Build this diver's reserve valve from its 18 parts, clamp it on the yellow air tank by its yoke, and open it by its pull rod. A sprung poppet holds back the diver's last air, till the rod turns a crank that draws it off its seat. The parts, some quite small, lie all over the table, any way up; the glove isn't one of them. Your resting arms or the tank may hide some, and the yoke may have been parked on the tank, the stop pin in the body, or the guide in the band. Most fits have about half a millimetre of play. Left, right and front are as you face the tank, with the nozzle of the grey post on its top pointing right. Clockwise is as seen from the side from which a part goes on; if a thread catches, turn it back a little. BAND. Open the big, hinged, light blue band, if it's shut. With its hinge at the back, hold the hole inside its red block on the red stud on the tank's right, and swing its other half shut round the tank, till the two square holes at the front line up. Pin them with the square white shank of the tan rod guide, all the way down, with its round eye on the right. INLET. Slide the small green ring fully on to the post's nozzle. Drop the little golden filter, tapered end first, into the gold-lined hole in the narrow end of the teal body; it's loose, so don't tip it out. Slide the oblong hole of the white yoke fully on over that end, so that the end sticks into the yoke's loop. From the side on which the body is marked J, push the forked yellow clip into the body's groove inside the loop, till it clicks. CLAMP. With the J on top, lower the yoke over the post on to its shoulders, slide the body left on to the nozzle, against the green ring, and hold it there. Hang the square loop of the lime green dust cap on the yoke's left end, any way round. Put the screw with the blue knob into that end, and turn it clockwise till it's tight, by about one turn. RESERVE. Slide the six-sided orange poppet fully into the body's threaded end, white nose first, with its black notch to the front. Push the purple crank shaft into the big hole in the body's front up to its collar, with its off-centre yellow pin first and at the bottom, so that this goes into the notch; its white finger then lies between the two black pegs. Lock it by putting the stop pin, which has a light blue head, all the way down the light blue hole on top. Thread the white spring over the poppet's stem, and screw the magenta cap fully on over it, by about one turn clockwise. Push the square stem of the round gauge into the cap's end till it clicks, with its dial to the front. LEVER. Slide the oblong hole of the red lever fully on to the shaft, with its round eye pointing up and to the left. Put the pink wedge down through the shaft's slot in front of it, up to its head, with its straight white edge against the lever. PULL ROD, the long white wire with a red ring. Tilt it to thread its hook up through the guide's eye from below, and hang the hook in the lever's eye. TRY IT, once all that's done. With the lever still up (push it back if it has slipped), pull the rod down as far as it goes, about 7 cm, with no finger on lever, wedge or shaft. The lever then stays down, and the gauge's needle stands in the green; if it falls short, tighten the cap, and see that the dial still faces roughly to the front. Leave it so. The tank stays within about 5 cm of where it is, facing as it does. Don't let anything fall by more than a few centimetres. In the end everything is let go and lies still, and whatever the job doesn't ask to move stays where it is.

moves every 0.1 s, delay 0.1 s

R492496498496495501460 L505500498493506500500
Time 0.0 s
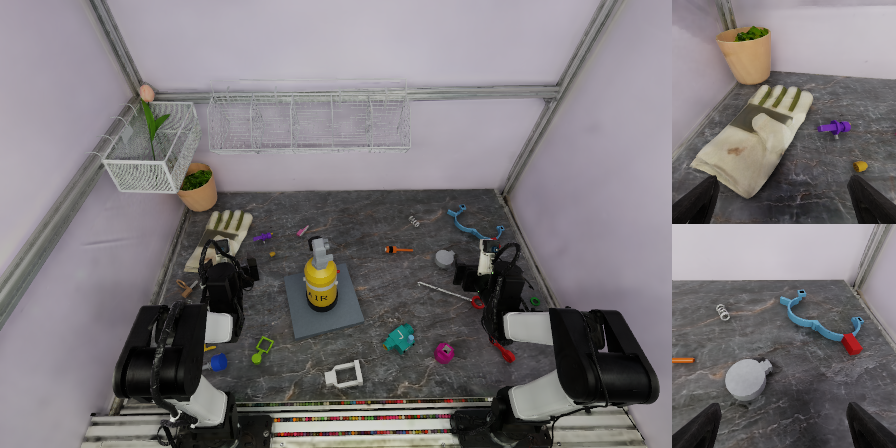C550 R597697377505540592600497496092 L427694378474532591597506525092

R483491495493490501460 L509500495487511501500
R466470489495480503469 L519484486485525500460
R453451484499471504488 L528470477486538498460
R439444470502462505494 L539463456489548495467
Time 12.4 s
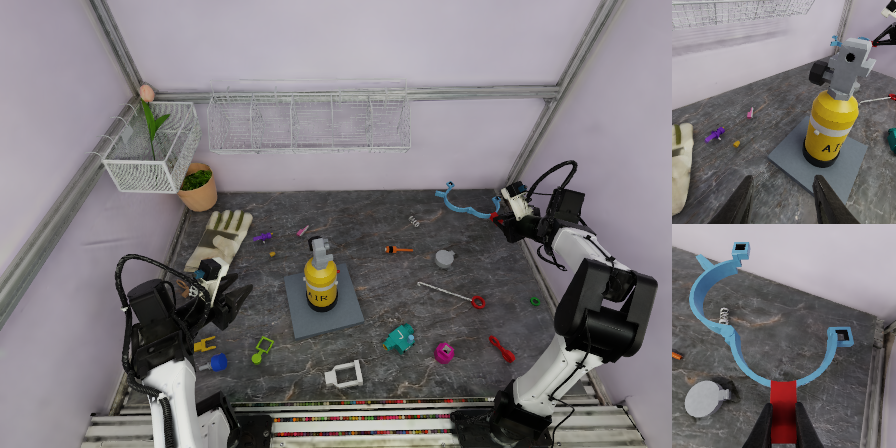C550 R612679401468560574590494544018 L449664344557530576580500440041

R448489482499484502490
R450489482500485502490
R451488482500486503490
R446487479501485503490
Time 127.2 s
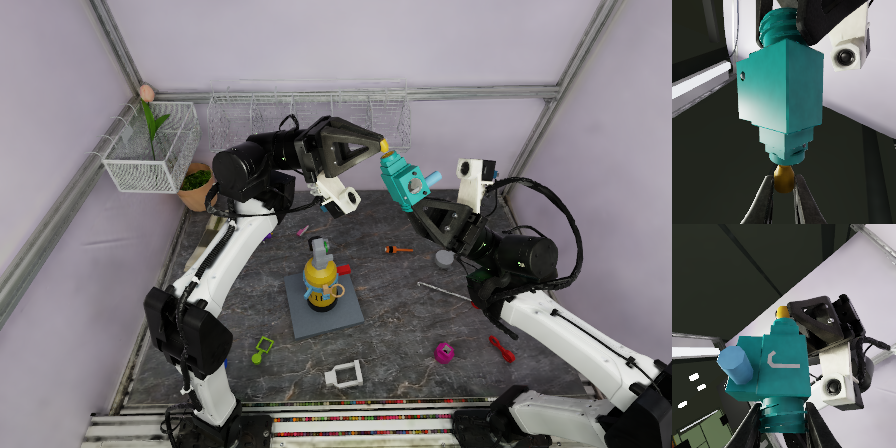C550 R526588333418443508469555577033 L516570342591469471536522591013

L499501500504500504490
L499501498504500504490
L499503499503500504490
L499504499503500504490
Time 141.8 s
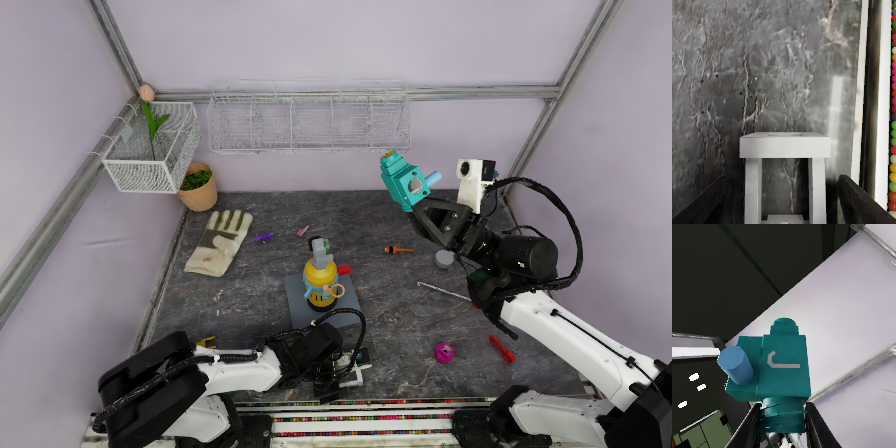C550 R526588333418443508469555577033 L507718308556582510516501401076

hold
hold
hold
L500500500500500500460
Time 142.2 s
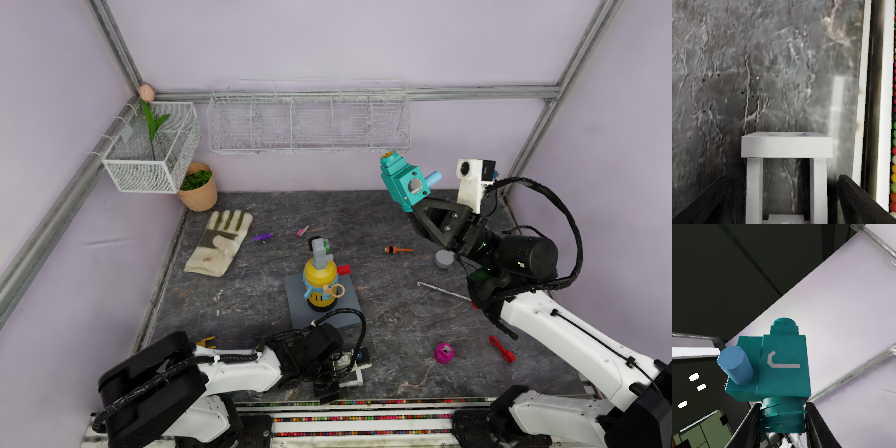C550 R526588333418443508469555577033 L507718308556582511517502401076

L501500500500500499460
L501500500500500499460
L501500500500500499460
L500500499499500500460
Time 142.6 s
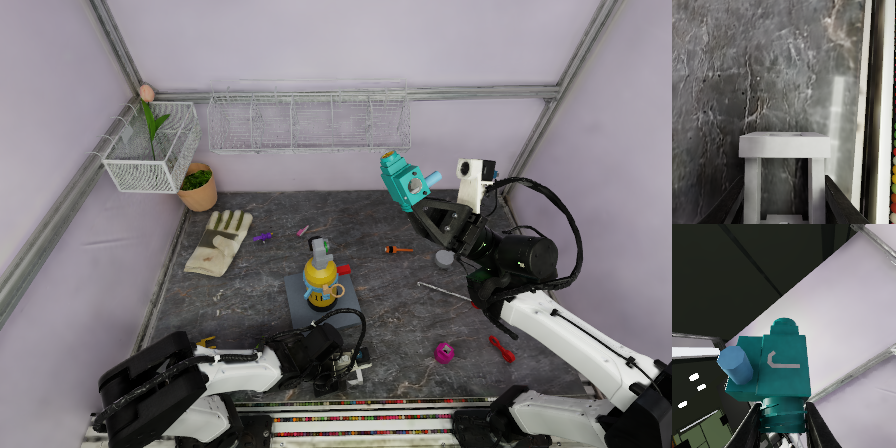C550 R526588333418443508469555577033 L507718309556582511517502401049

L500500499499500500460
L499491498499501500490
L498481497498502501490
L499473497
L502467500500501498490
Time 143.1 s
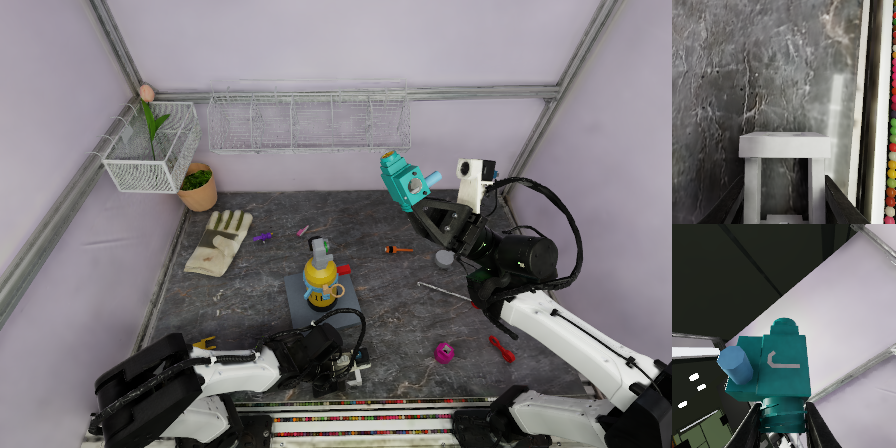C550 R526588333418443508469555577033 L506716308555583510517501401050

L502476500
L499487498
L499494498
L501493499
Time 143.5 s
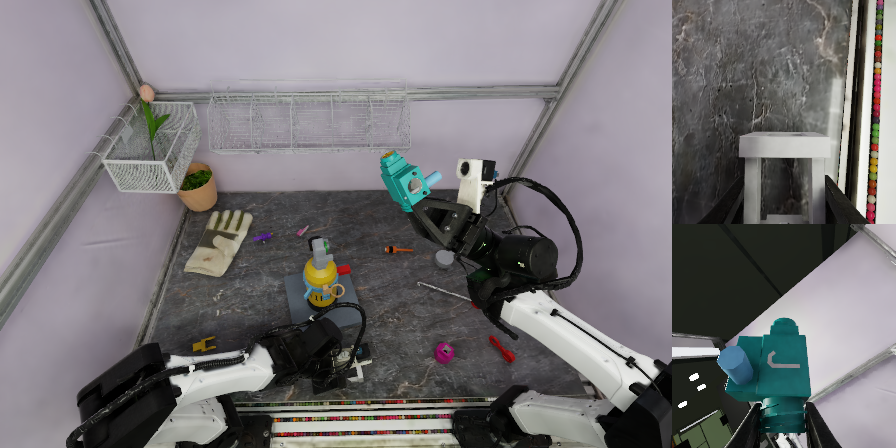C550 R526588333418443508469555577033 L507711308556582511517502401050

L503492500
L503491501
L504491501
L503493501
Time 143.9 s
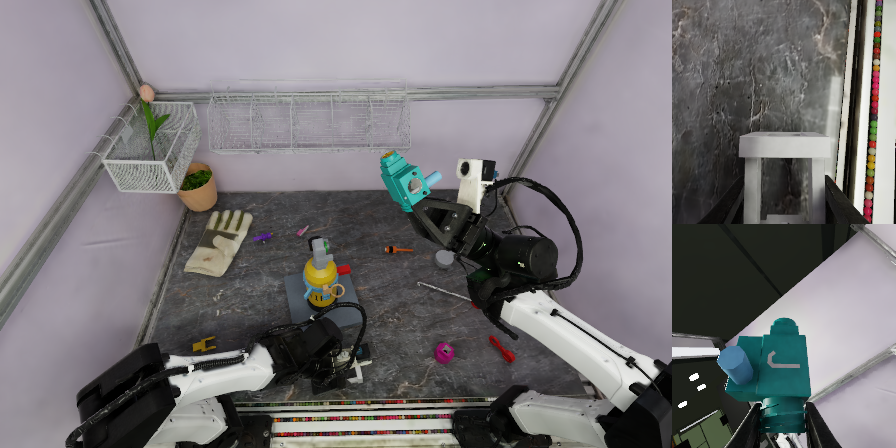C550 R526588333418443508469555577033 L507711308555583510516501401050

L501496500
hold
hold
hold
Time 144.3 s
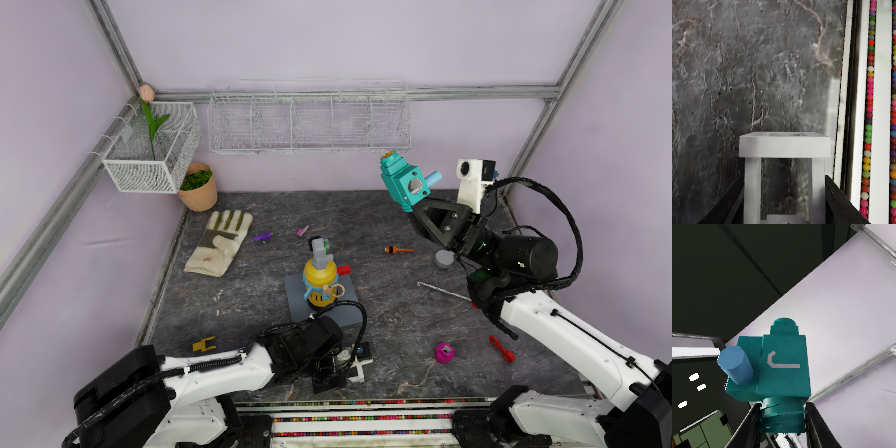C550 R526588333418443508469555577033 L507709308556582510516501401050

hold
L495495502502501504490
L490489504504501508490
L488469512512504511490
L487454520519507513490
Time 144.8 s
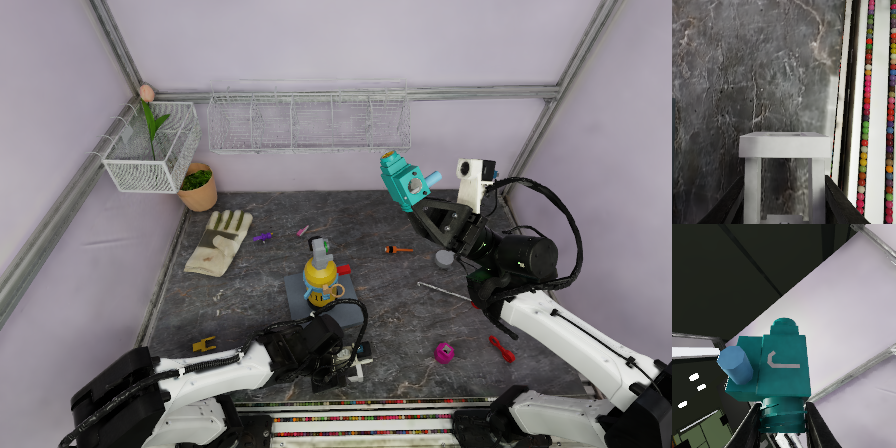C550 R526588333418443508469555577033 L506706308554583510515502401050

L482440526527511516490
L477436527531513519490
R497510502507508499490 L467436525533514523490
R495520504514516499490 L461436523534514526490
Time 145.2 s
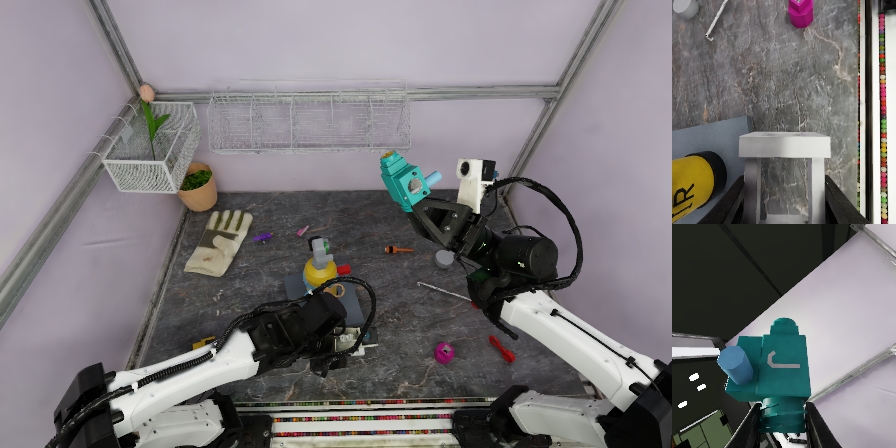C550 R526588333418443508470555578033 L506683317551581528506529404050

R489538504524528496490 L453437519533514529490
R485548503531537495490 L449437517533513531490
R482556499539543490490 L444438513531511532490
R483559497545548486490 L441439510531510533490
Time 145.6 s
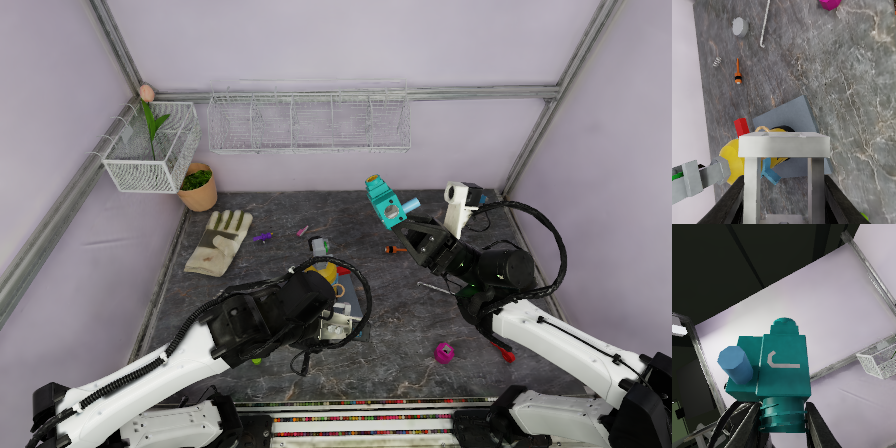C550 R520603333416448516491541591033 L496657323542577549486558420050

R486559494550549482490 L443446507528508532490
R488558491552549478490 L445453504525506531490
R489554490552545475490 L454463503521504527490
R489553490551543473490 L462468503518502524490
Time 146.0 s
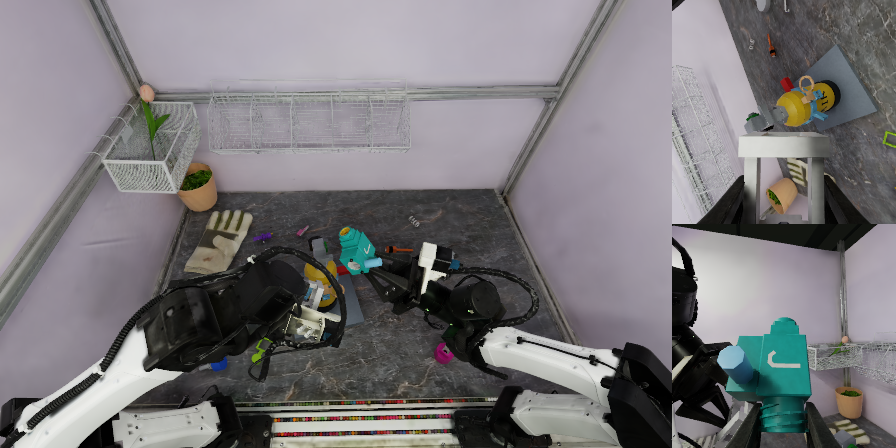C550 R512626329414458528532498595033 L483637324531569566465573441050

R491546492545537474490 L476480501515502519490
R492539493540531477490 L488489500513501516490
R494524494534525482490 L494498502509500513490
R493515492530520485490 L494499505507497509490
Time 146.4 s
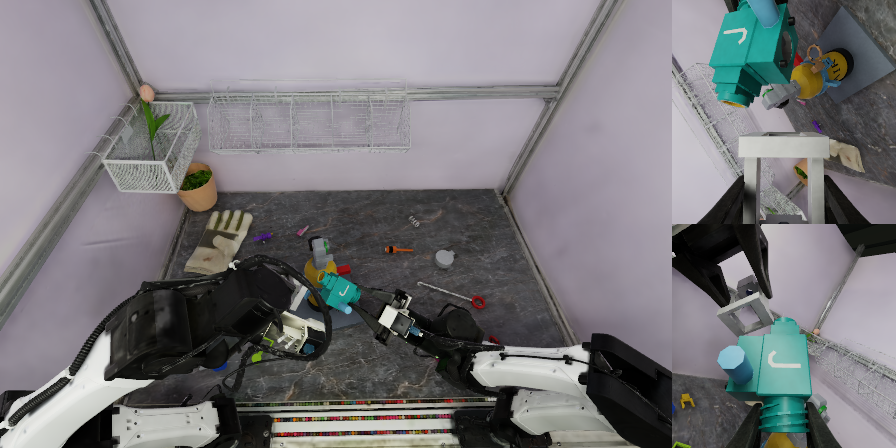C550 R506644324412471538548450572033 L477629322527563572451574454050

R493506492524516490490 L494499507505496506490
R494502492520513493490 L495498507504496504490
R498498497514509497490 L497499506503497503490
R503492500509506501490 L497499505503497503490
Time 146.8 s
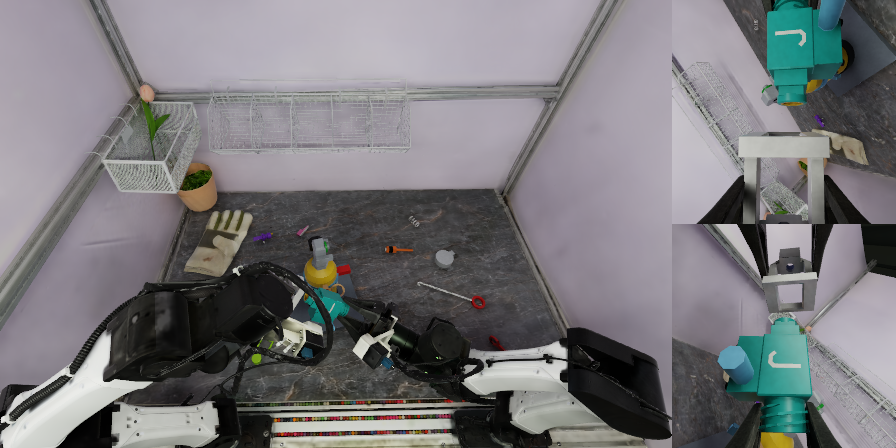C550 R502650321413477543545428553033 L476629322524562574449573455050

R506487501506504504490 L498499504503498502490
R505486499504502505490 L499500503502498502490
R505486498503501506490 L500501502
R504486498503500506490 L501501501
